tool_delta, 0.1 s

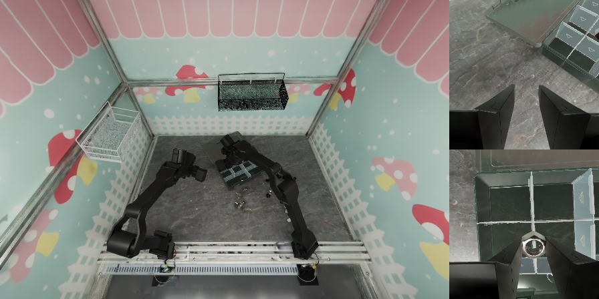R 31 801 545, -15 95 28, 90 1 44, 19. L -160 739 483, 28 74 61, 91 -1 -41, 23. Camera 895, 0 77 64, 100 0 0

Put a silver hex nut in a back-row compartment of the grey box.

R534472518501510495481 L500500500500500500501
